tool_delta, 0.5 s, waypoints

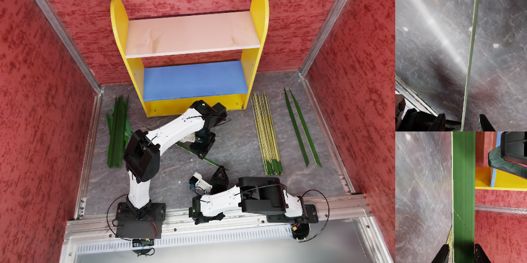R 74 878 300, 19 21 96, 7 -98 20, 21. L 2 845 361, 1 98 -21, 47 18 87, 30. Camera 968, -2 88 48, 100 2 0

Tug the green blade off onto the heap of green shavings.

R501503500499501499479 L502501524503500507501
